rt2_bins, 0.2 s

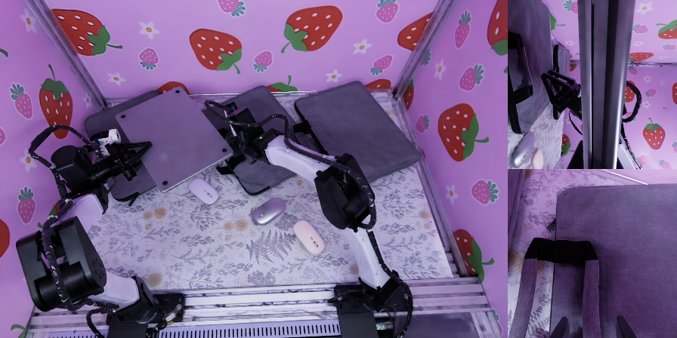R 487 50 102, 63 32 -71, 44 -90 -1, 36. L 375 281 234, 58 -81 -4, 4 -2 100, 14. Camera -89 5 910, 49 -1 -87, -4 -100 -2

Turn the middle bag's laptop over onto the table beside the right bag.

0 128 128 127 128 128 128 152 128 128 128 128 128 128 255
